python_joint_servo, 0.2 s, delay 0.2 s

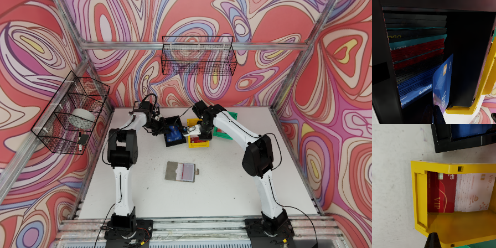R joints 34 130 124 -71 0 -61, 414 -28 114, 21 13 -97, 97 5 22, 0. L joints -5 131 105 -47 42 -26, 488 153 74, 17 -67 -72, 19 -70 69, 0. Camera -130 61 878, 64 -1 -77, -1 -100 0
right.servo_j([0.588, 2.275, 2.161, -1.231, 0.008, -1.058])
right.gripper.move(0.000)
left.servo_j([-0.096, 2.284, 1.833, -0.829, 0.730, -0.448])
left.gripper.move(0.000)

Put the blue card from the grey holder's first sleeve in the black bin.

right.servo_j([0.606, 2.441, 2.287, -1.278, 0.018, -1.021])
left.servo_j([-0.127, 2.306, 1.895, -0.901, 0.634, -0.454])
left.gripper.move(0.016)
